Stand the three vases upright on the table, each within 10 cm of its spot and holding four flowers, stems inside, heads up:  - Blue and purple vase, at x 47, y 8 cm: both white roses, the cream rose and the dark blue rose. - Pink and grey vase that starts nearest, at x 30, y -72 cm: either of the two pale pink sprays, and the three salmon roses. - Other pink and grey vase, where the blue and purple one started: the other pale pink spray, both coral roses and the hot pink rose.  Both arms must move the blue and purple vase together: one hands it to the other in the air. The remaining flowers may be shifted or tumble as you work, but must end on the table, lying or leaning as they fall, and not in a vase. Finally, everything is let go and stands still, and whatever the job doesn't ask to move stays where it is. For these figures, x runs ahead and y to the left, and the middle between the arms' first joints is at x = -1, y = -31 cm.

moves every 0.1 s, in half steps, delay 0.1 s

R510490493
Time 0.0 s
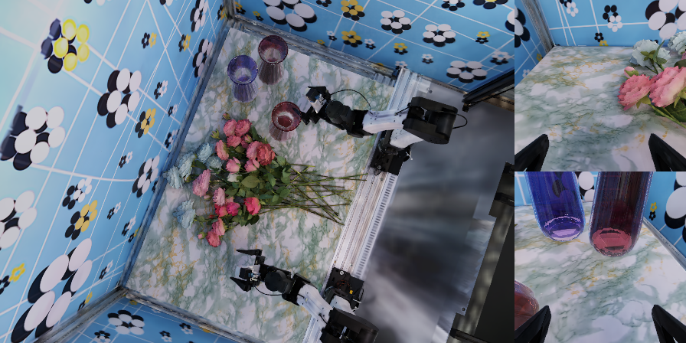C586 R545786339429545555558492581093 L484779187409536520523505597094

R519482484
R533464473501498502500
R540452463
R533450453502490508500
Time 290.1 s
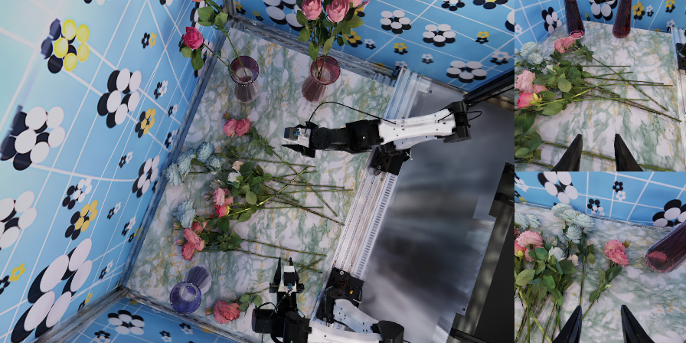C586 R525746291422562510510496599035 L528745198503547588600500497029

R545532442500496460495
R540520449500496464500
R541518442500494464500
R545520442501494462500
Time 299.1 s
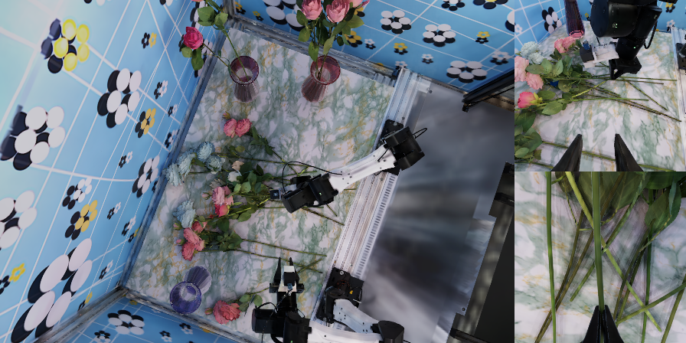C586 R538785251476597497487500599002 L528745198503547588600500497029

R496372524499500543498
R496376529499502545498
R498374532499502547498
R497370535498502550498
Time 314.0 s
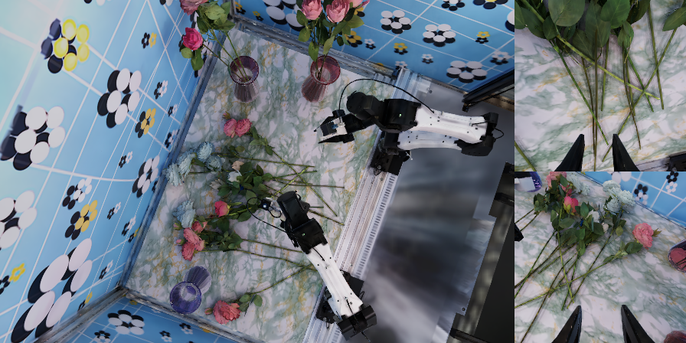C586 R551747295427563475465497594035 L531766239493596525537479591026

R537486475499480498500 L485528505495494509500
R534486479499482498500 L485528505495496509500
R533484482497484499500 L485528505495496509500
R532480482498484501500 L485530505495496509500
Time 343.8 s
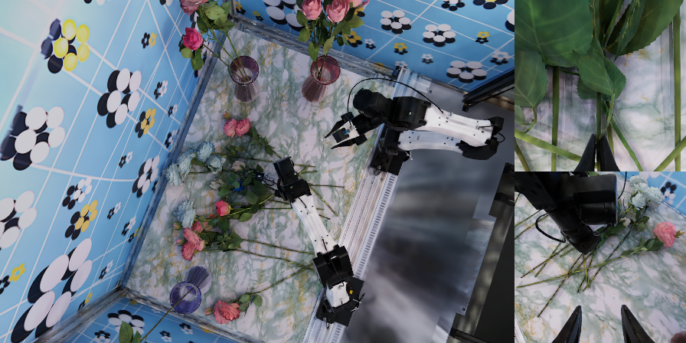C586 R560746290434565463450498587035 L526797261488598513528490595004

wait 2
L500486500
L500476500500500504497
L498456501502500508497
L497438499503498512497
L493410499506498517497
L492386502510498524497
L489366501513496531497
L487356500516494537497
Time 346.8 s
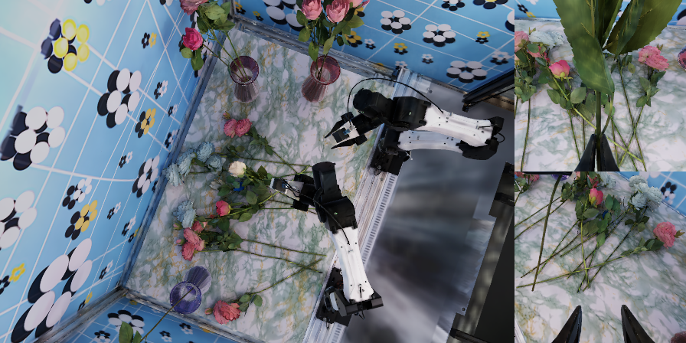C586 R560746290434565463450498587035 L522740255435574520529499596004

L502508504
L502508504
L501508502
L499508503
L499508503
L501506502
L501506502
L485488487500500504497
L471470472498498510497
L450440447499498521497
L430410425501496529497
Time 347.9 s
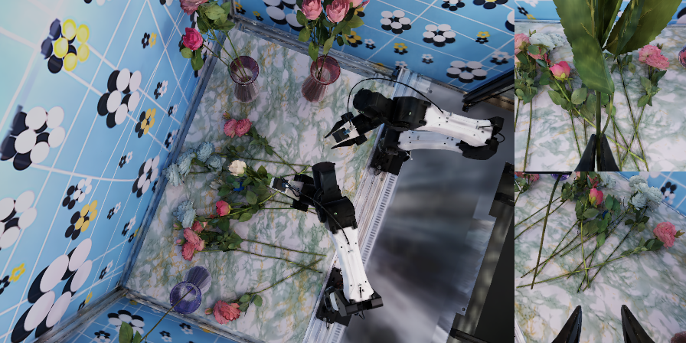C586 R560746290434565463450498587035 L521739254435573519530502595004

L416384410502496537497
L413374409504496540497
L415380412500496542497
L417390416498498541497
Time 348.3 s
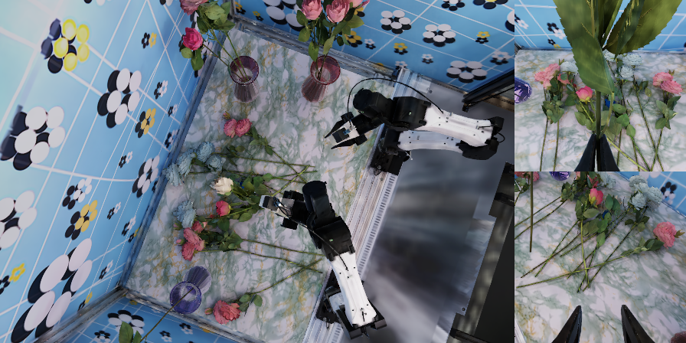C586 R560746290434565463450498587035 L510723241424562519527505596004

L416394419497498539497
L417390420498500541497
L418384422500500540497
L420382423500502542497
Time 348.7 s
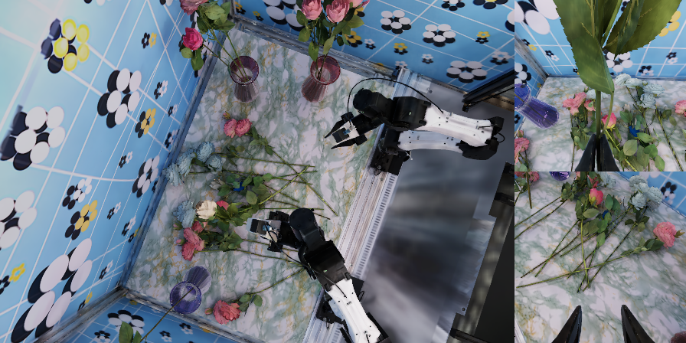C586 R560746290434565463450498587035 L497709227413548515523512596004

L422380427500502542497
L424382430500506542497
L427380436502508541497
L427378437502510541497
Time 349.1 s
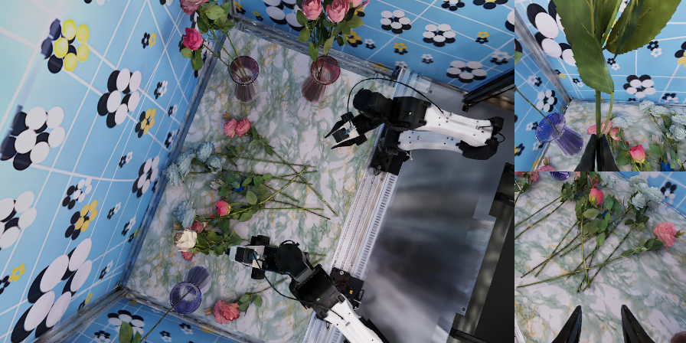C586 R560746290434565463450498587035 L483694213406531510516519597004

L430370438503512543497
L433358439505512547497
L439374447507514541497
L441400460504514536497
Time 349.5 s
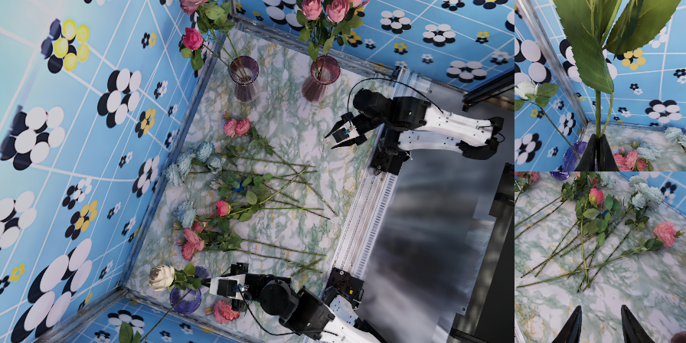C586 R560746290434565463450498587035 L472678198401515506510522597004

L443430470501516526497
L440452469501516520497
L440460463503516516497
L443464461504514513497
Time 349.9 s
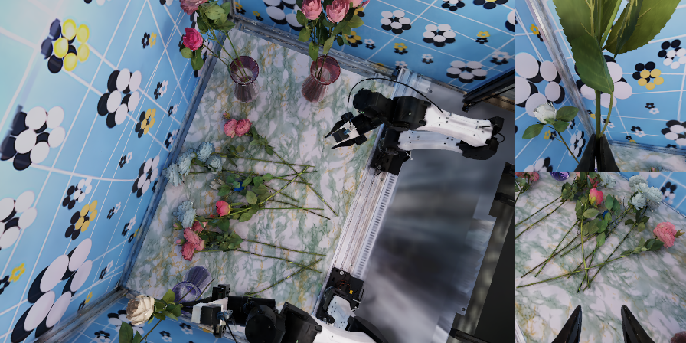C586 R560746290434565463450498587035 L462671188400507507508524597004

L444468463504514513497
L444474463503516512497
L450480466503516512497
L455484471503514512497
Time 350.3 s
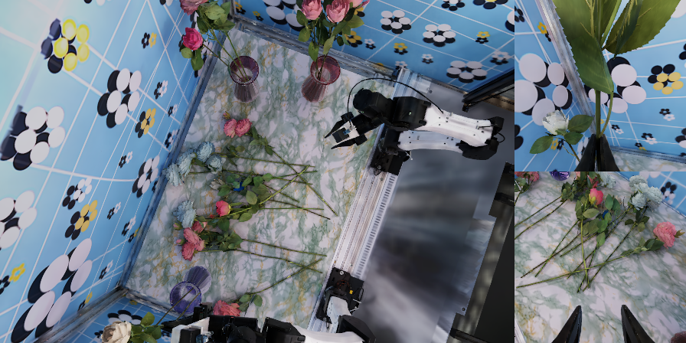C586 R560746290434565463450498587035 L454670179400506507508523597004

L464486482503514512497
L472482489503514512497
L478480491504514513497
L484474494503512514497
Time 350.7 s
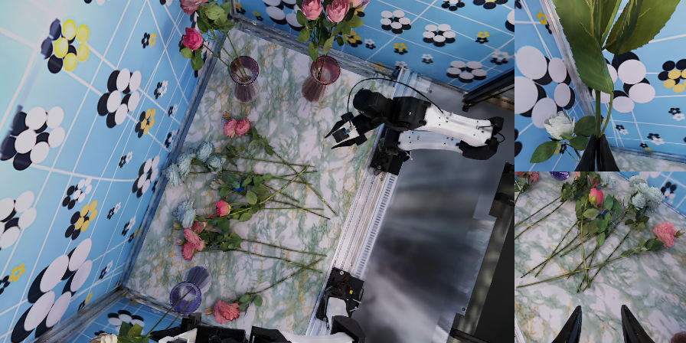C586 R560746290434565463450498587035 L446673173401507508510523597004

L487476495503510514497
L486480498502510513497
L483486497503510512497
L482490495503508510497
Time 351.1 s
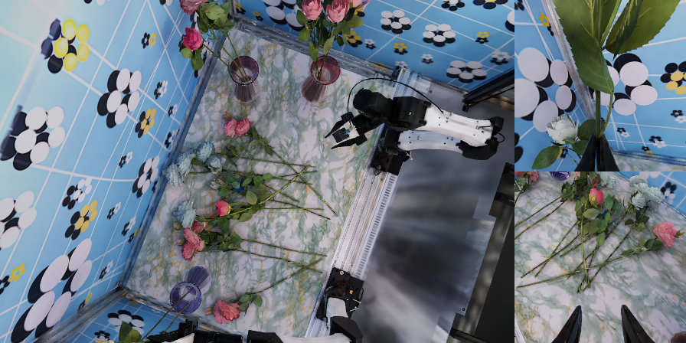C586 R560746290434565463450498587035 L445673171401505510510523597004

L482492495503508510497
L483492497503508510497
L487492500503508510497
L490492503502508508497
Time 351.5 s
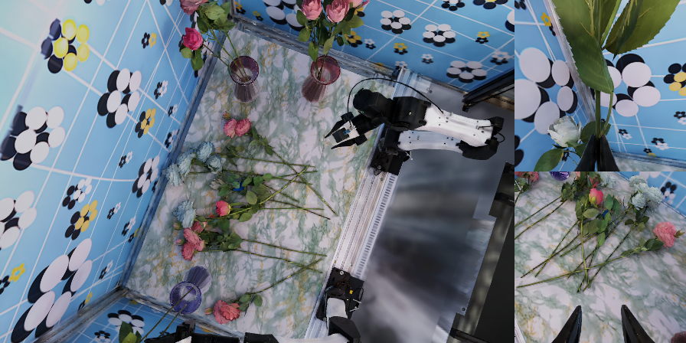C586 R560746290434565463450498587035 L443673169401505510510522597004

L491494504502508508497
L491494504501508506497
L491494504501508506497
L493496503501506506497
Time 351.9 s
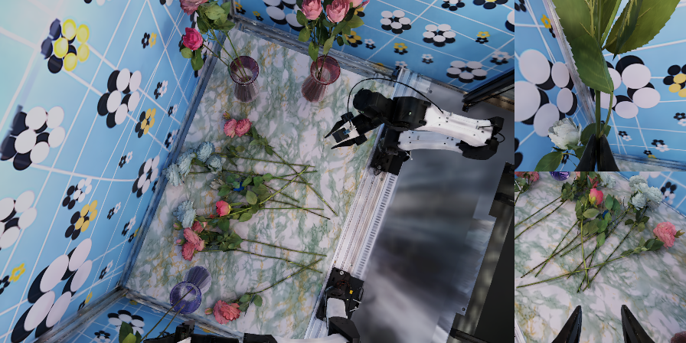C586 R560746290434565463450498587035 L443672169401503511511522597004

L495496504
L497498504
L501494502
hold
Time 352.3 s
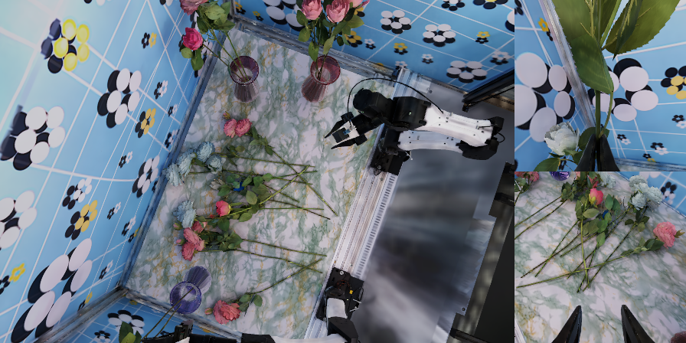C586 R560746290434565463450498587035 L442672170401501513513522597004

hold
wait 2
L502514499
L503526501
L503550501
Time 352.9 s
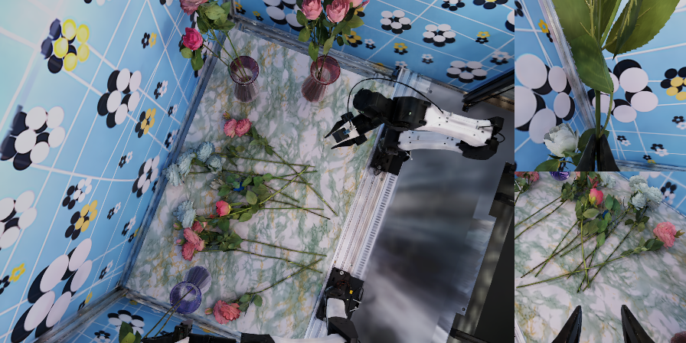C586 R560746290434565463450498587035 L441674170401501514514522597004

L512548501500500500497
L518538500
L518526500501500511497
L519498502503500514497
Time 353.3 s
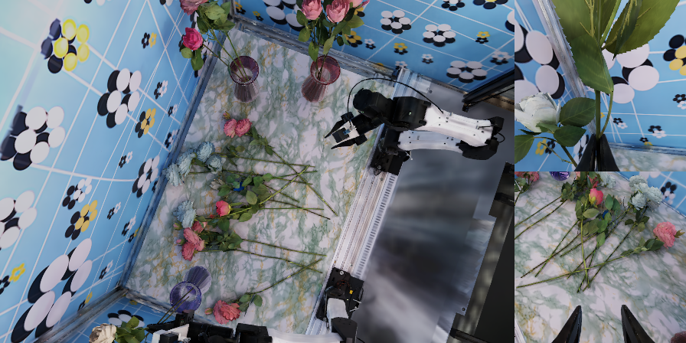C586 R560746290434565463450498587035 L439691170401510514515522596004

L514502502502500513497
L514512502501500511497
L514508502501500511497
L514520502501500506497
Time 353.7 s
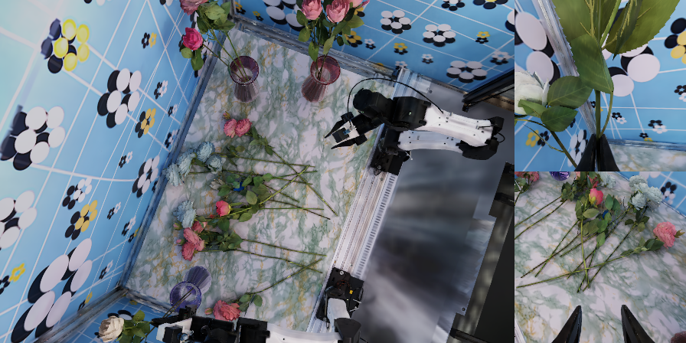C586 R560746290434565463450498587035 L439700170401510514516522596004

L514524502501500506497
L516518501501500506497
L516526501500500504497
L516528501500502504497
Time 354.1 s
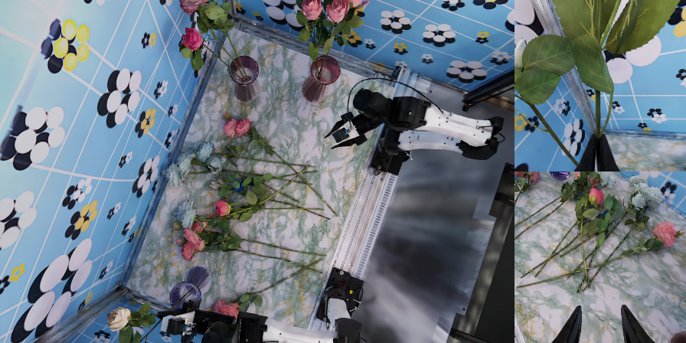C586 R560746290434565463450498587035 L439710170402513514516522596004

L516520501501502506497
L514528502500502504497
L512524501501502506497
L512520501501502506497
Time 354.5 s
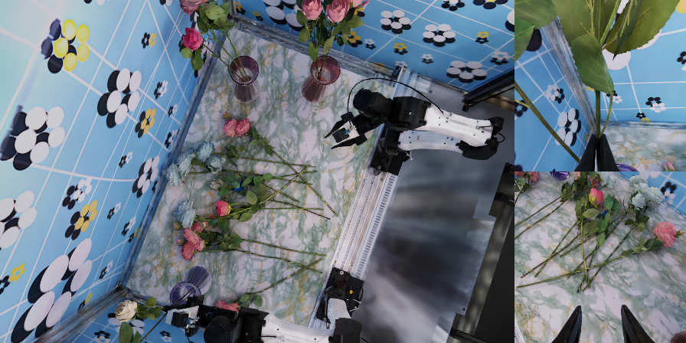C586 R560746290434565463450498587035 L440722170402517514517521596004

L510518502500502504497
L507512501499500507497
L505512502501500506497
L504508500
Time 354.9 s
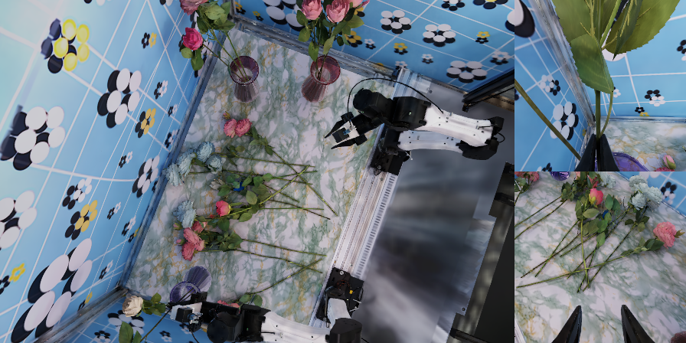C586 R560746290434565463450498587035 L441728170403517514518521596004

L503506501
L501508502
L501512502
L500516500
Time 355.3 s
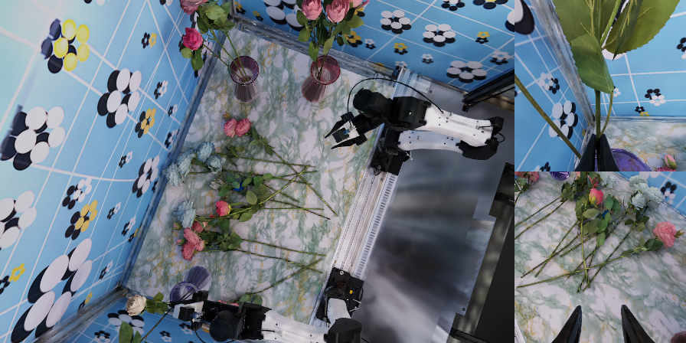C586 R560746290434565463450498587035 L441730170402516514518521596004

L500518500
L500520500
L498518501
L498512501
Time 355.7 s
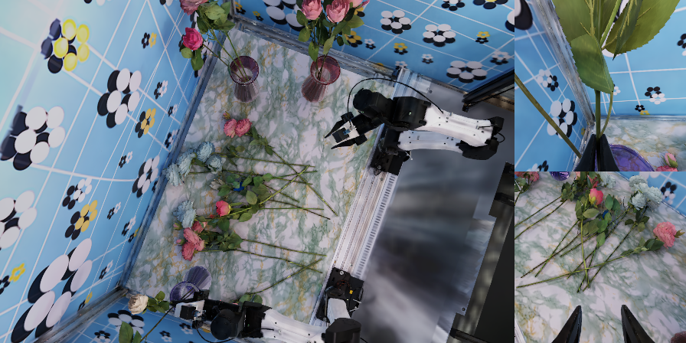C586 R560746290434565463450498587035 L441732170402515514518521596004

L498506501
L500502500498500501533
L501502502498500501533
L501504502499500498523
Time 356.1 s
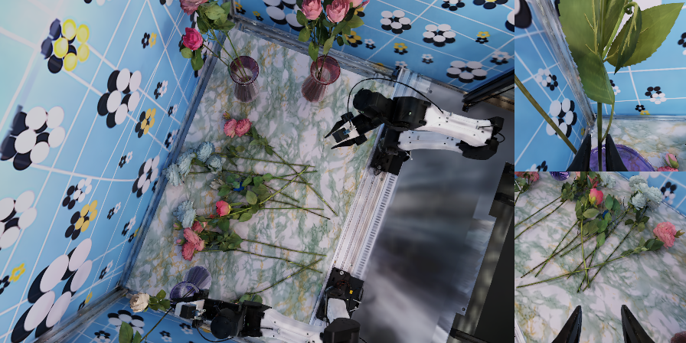C586 R560746290434565463450498587035 L441733170402515514517521596024

L501506502
L501506502
L501506502
L500506500
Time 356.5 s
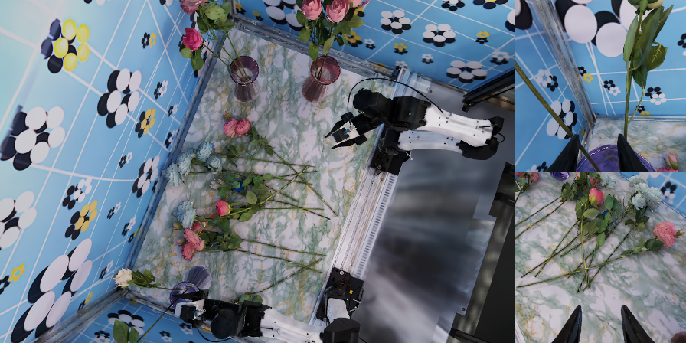C586 R560746290434565463450498587035 L441733170402514514517521596035

L500506500
L500506500
L501506502
L500504500
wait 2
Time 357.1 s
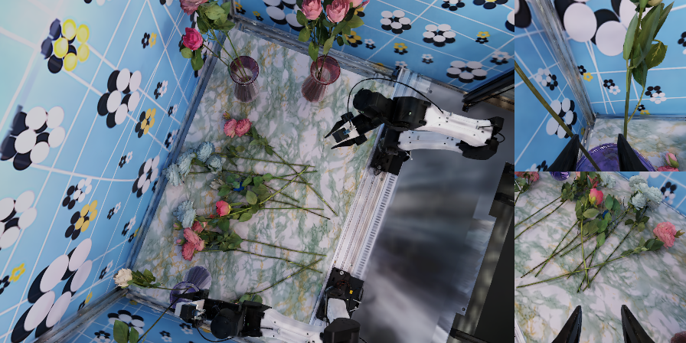C586 R560746290434565463450498587035 L441733170402515514518522596035

hold
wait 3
L519494498
L538490495
L565484493
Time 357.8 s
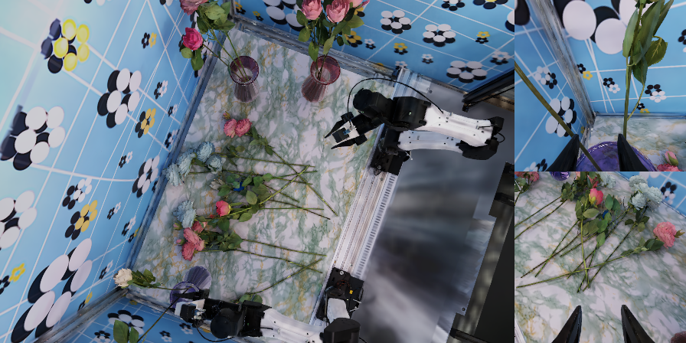C586 R560746290434565463450498587035 L442735170403517514518521596035

L586462489
L573448489501500511500
L572452503501500506500
L575472513503500496500
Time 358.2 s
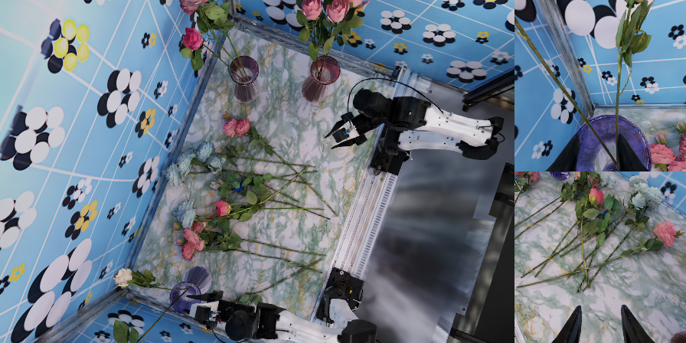C586 R560746290434565463450498587035 L452733169403517514518521596035

L570488515503498492500
L569492531505498487500
L567500541506494481500
L573510549510492475500
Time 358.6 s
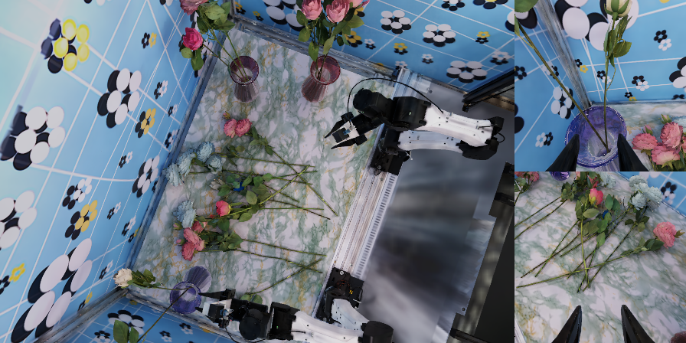C586 R560746290434565463450498587035 L462730173403520516520521596035

L576512547511490472500
L575512544510488471500
L574510542510486471500
L552498524509486478500
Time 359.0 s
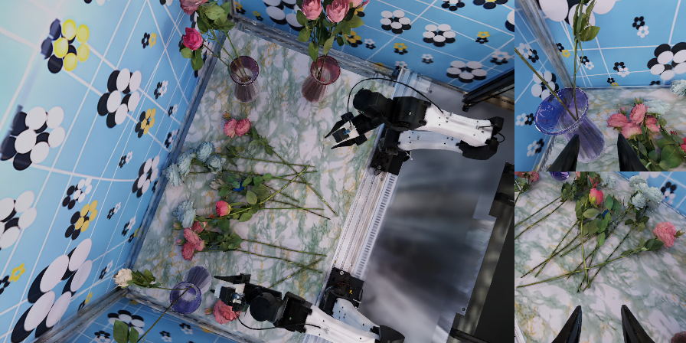C586 R560746290434565463450498587035 L473733185408534518524515596035

L553490523511484481500
L557486526511484481500
L567486541512484479500
L553482527510486484500
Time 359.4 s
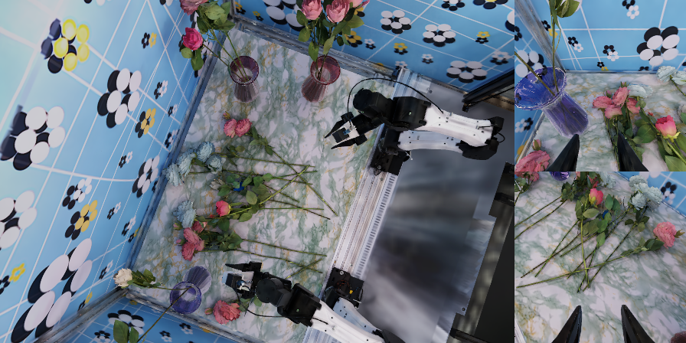C586 R560746290434565463450498587035 L481736193413545517524510597035

L551486522511482481500
L554498525511480477500
L560502536510480475500
L559516545512476470500
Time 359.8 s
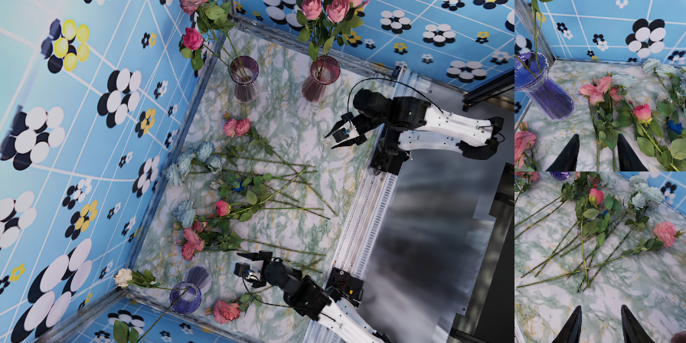C586 R560746290434565463450498587035 L488735200416552517523504597035

L554528538513468467500
L539524521511470472500
L538530519513464472500
L540532523514460469500
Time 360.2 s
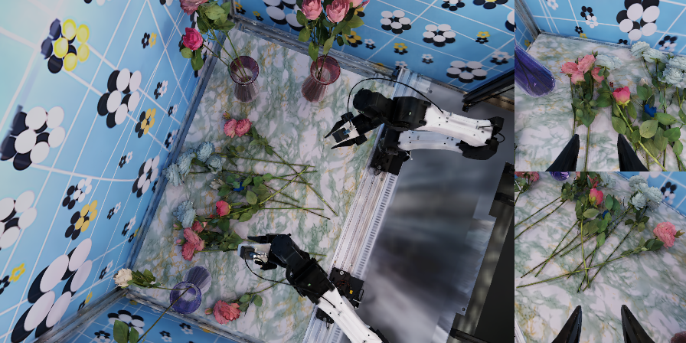C586 R560746290434565463450498587035 L497740212426566515516496599035

L530518516512466479500
L536526523513466476495
L540530523513462472495
L528516517510468480500
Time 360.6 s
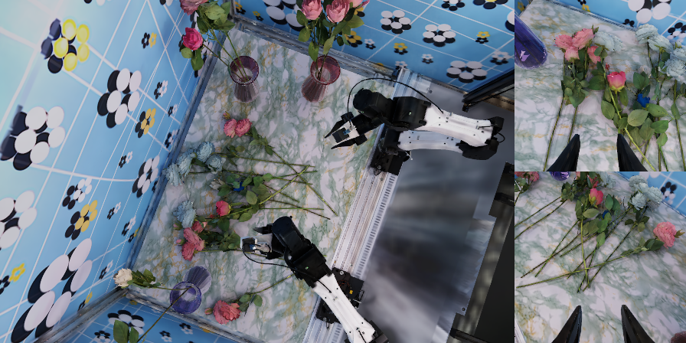C586 R560746290434565463450498587035 L502745218435575509501489599033

L535526527512468474500
L543532530514466469500
L535520525512472474500
L542530531512472470500
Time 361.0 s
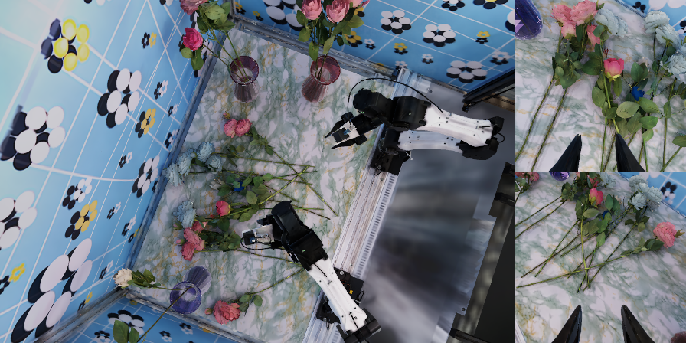C586 R560746290434565463450498587035 L505750225443582506486484598031

L547534533512468465500
L539524526509474473500
L545530534509472469493
L550534534510468466493
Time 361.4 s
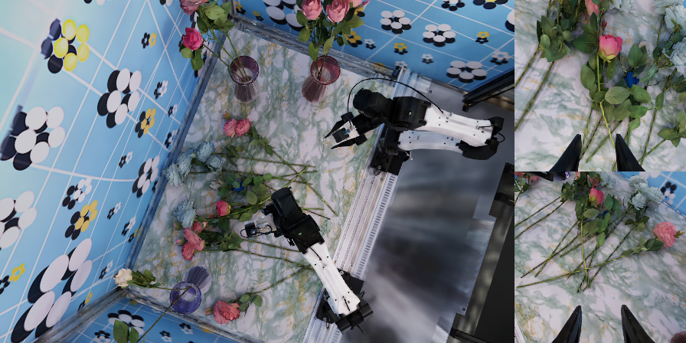C586 R560746290434565463450498587035 L509755232454589505473480594030

L538522528509474473500
L537534526507474472500
L536538518505476473500
L528528516505480478500
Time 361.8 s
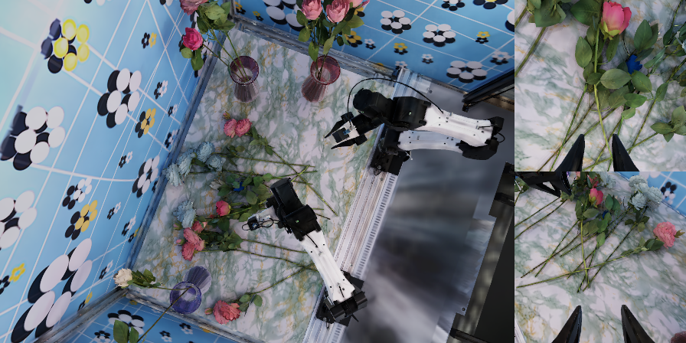C586 R560746290434565463450498587035 L513761238465594506460479590025

L521532506503486483500
L512528501502490490500
L506530499501492493500
L503536496497494495500
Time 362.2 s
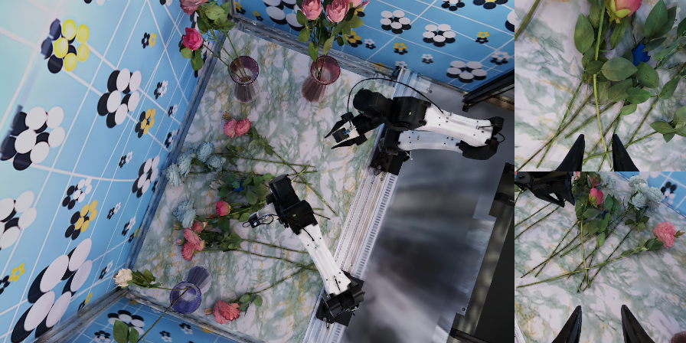C586 R560746290434565463450498587035 L515766241472596507454480587025

L504530494497494495500
L503526492496494495500
L502524490496496495500
L501526488496496495500
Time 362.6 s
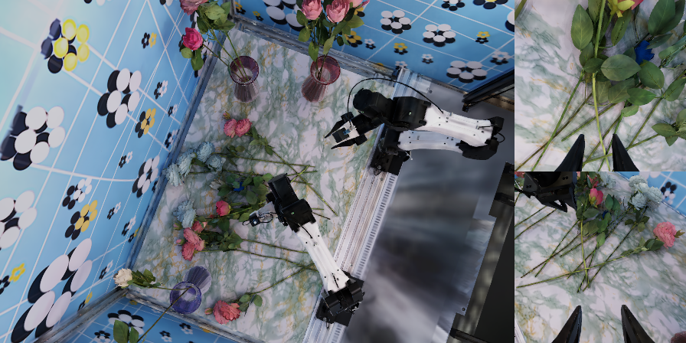C586 R560746290434565463450498587035 L515769242473596508453480586025

L500530487494496496500
L498530487494496496500
L498522487494496496500
L499516485494496496500
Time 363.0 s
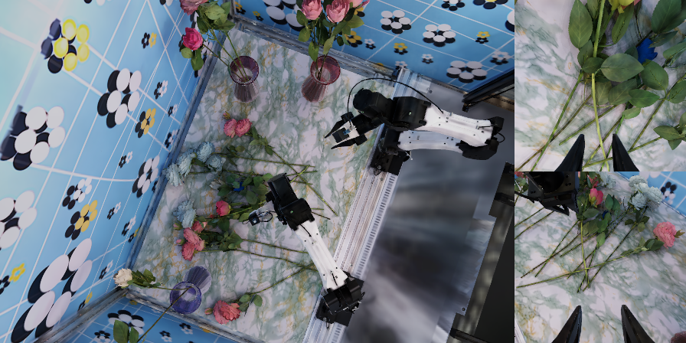C586 R560746290434565463450498587035 L515772242473596508453480586025

L501510484494496496500
L500510482494496496500
L502510481494496496500
L502510481494496496500
L501508484494496496500
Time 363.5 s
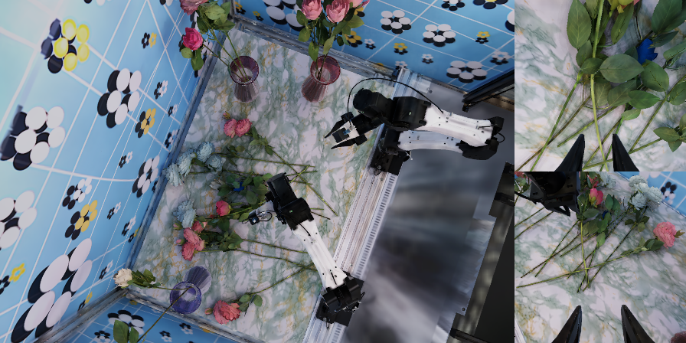C586 R560746290434565463450498587035 L515772242473596508453479586025

L503504488
L503504492
L504502494
L503500496
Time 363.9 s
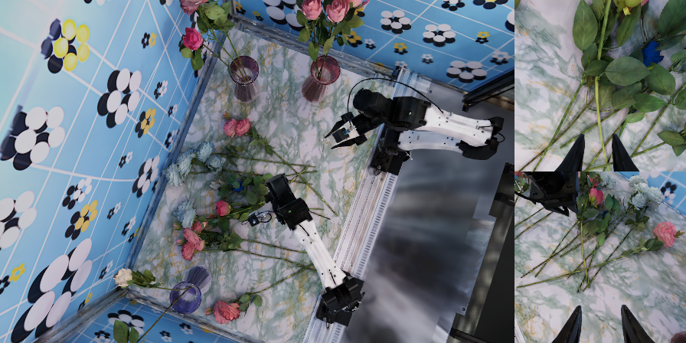C586 R560746290434565463450498587035 L515773241474596506452482586025

hold
hold
hold
hold
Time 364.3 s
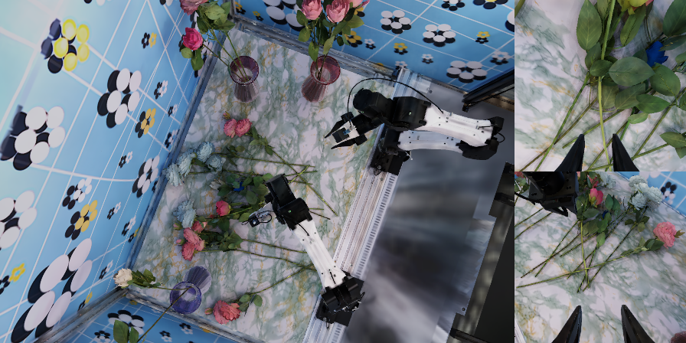C586 R560746290434565463450498587035 L515774240474597505451483586025

hold
hold
L499498503
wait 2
L495510503501500502491
L490524503502500504491
L486544503500500504495
L480562501498500505500
L476566501498500505500
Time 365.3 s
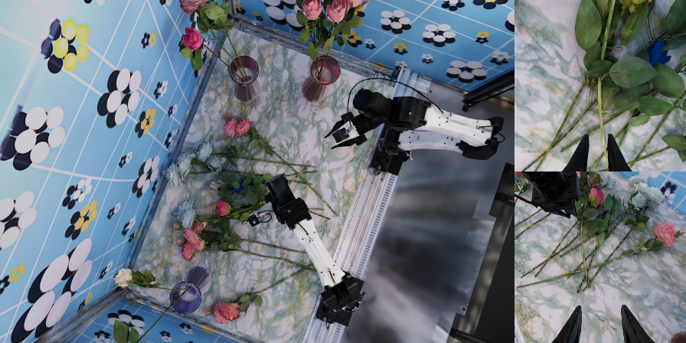C586 R560746290434565463450498587035 L515776240474596505451482586017

L472564502499500507500
L472554502500500509500
L473546504500502509500
L478530504502502508500
